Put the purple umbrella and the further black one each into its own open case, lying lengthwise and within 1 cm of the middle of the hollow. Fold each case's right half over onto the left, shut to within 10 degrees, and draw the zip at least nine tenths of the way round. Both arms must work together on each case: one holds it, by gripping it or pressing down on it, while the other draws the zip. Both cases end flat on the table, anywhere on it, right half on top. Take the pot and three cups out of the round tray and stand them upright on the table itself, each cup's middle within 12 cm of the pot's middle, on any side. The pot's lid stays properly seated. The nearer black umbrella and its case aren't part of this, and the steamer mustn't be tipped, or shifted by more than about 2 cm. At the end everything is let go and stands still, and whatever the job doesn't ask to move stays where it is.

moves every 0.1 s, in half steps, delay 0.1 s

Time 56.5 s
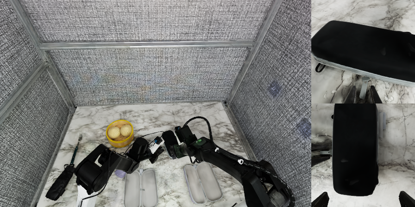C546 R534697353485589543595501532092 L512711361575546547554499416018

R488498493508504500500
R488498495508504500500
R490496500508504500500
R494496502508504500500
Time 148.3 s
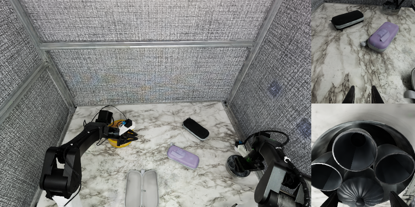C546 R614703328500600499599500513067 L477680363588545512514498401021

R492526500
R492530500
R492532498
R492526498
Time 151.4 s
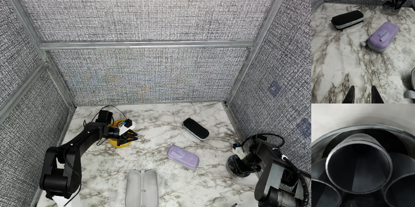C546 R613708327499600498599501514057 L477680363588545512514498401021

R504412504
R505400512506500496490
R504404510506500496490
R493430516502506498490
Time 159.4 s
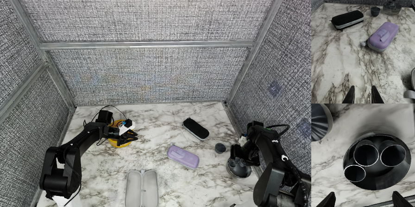C546 R606692333499600499595500468074 L477680363589545512514498401021

hold
hold
R500514500500504500460
R500528500500508500460
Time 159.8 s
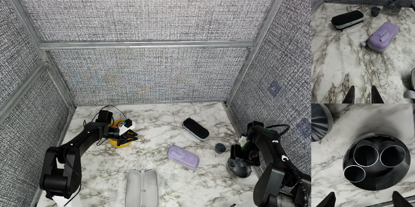C546 R607692334499600499595500468066 L477680363589545512514498401021

R500538500498510500466
R502540504500512500487
R504530508502510500493
R504530508500508500500
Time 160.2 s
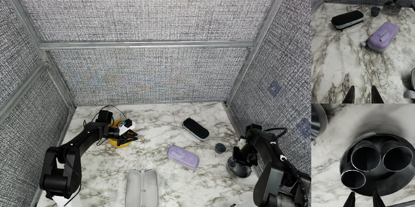C546 R606697333499600499594500466023 L477680363589545512514498401021

R504530508
R502532506
R502528504
R500526504
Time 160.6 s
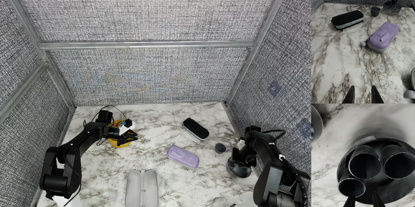C546 R607700333500600500594500465023 L477680363589545512514498401021

R500526504
R500530500
R500532500
R500524500
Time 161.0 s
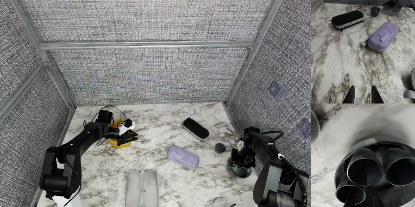C546 R607702333500600500594500465023 L477680363589545512514498401021

R500518502
R500514502
R500512500
R498512498496504502500
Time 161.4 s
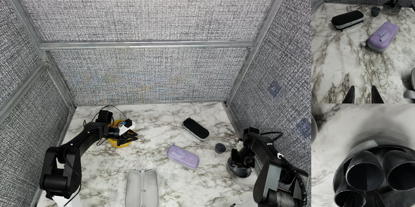C546 R607703334500600501594500465023 L477680363589545512514498401021

R498512498496504502500
R498510498
R498508500
R500504500
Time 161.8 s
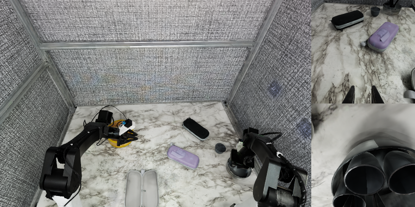C546 R607705334500600499593500463023 L477680363589545512514498401021

hold
hold
hold
R498500500500498500478
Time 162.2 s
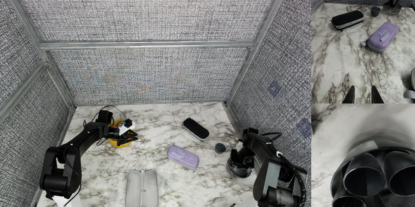C546 R607705334499600499593500463023 L477680363589545512514498401021

R498500500500498500478
R500500500500500500492
R500500500500500500494
R500500500500500500494
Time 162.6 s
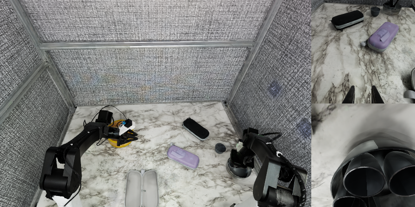C546 R607705334499600499593500463007 L477680363589545512514498401021

R500500500500500500494
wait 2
R500484500
R500468500
R500438500
R500410502
R500400506502498498494
R496404502
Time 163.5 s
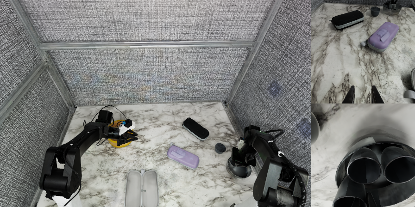C546 R607699334499600498593500463007 L477680363589545512514498401021

R482428505500492500494
R471450513498486500494
R450468532500474500494
R442478549500468500494
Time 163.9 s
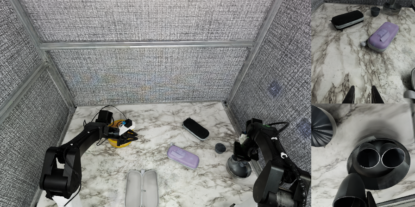C546 R605690337499600499594500466007 L477680363589545512514498401021

R447488551500470500494
R447490555500468500494
R445488557502466500494
R443486559504464500494
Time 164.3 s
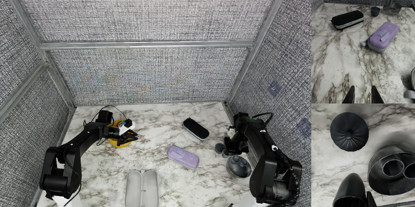C546 R596690344499600497598500482007 L477680363589545512514498401021

R439488561504462500494
R439490563502462500494
R449492552502468500494
R458504542502472500494
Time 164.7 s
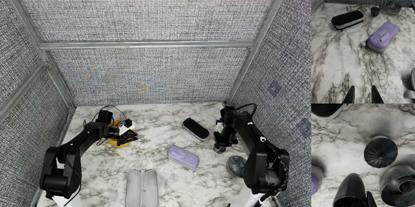C546 R586690354500600498600500500007 L477680363589545512514498401021

R464514532502476500494
R474532531502482500494
R481542529506486500494
R489536523506490500494
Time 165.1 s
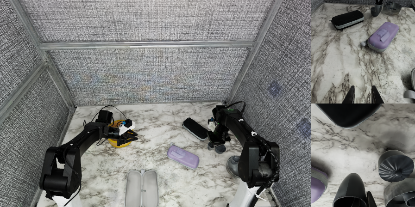C546 R581695358500600496599501510007 L477680363589545512514498401021

R491536514506494500494
R493532514504494500494
R494532510504494500494
R494526510504494500494
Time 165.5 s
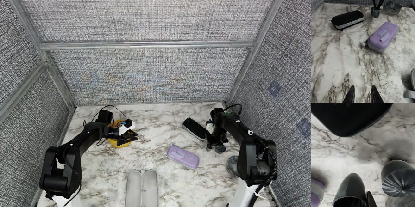C546 R581701359500600497599500511007 L477680363589545512514498401021

R494522510
R494516510
R494516510
R492518506
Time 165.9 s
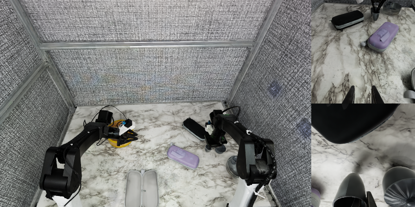C546 R581704359500600498599500512007 L477680363589545512514498401021

R492518504
R494514504
R494508504
R494504506
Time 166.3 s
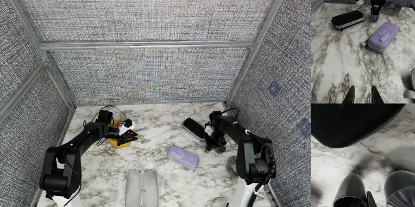C546 R581706359500600498599500512007 L477680363589545512514498401021

R494502504
R494502504
R494502504
R494502504
R494502502
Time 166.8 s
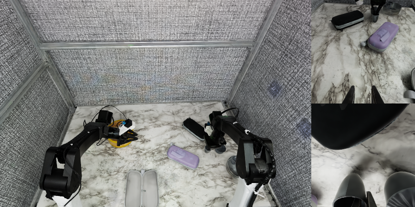C546 R581706360500600499599500513007 L477680363589545512514498401021

R496502502
R496502502
R496502502
R496502502
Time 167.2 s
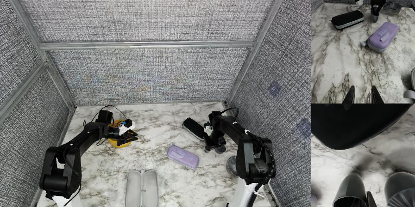C546 R581706360500600499599500514007 L477680363589545512514498401021

R496502502
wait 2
R498502500500502502516
R498502500498502502516
R498502500498502502513
R502496498
R506486500
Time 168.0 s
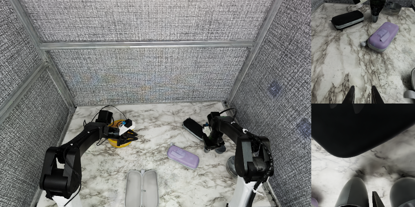C546 R579709360499600497599501515022 L477680363589545512514498401021

R508484500
R508460500
R508434502
R508422500504500498500
R510422494
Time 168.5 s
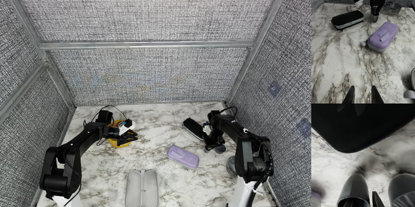C546 R579705361499600497599502515022 L477680363589545512514498401021

R521442477502492498500
R534462468500486498500
R554478455498478498500
R571490441498470498500
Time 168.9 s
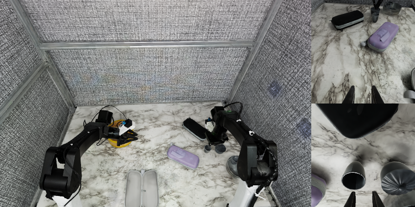C546 R581697359499600499598501518022 L477680363589545512514498401021

R563498443498470498500
R563498445500464498500
R560498451502462498500
R562498453502460498500
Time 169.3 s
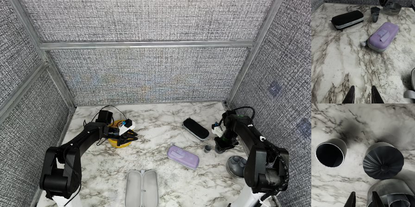C546 R591697351498600497596502529022 L477680363589545512514498401021

R548498466504470498500
R539498472504472496500
R533498474502474496500
R535498474502476498500
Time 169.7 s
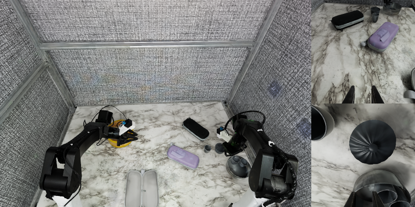C546 R599697346498600498591503541022 L477680363589545512514498401021

R535498476502480496500
R529500477502482496500
R523500479502484496500
R521498481502486496500
